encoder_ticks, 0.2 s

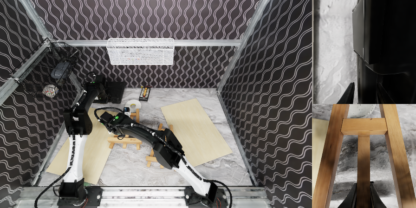R joints 59 140 129 -66 28 59, 338 102 80, 50 -8 -86, -7 -100 5, 18. L joints -1 153 145 -61 -9 -90, 593 321 35, 36 15 -92, 93 -1 36, 35. Camera -56 -62 800, 63 0 -78, 0 -100 0
2719,3639,3512,1292,2369,2716,18,2036,3793,3698,1357,1946,1020,35

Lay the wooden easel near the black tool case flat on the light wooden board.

2695,3395,3207,1474,2373,2610,4,2030,3766,3683,1323,1935,1019,36
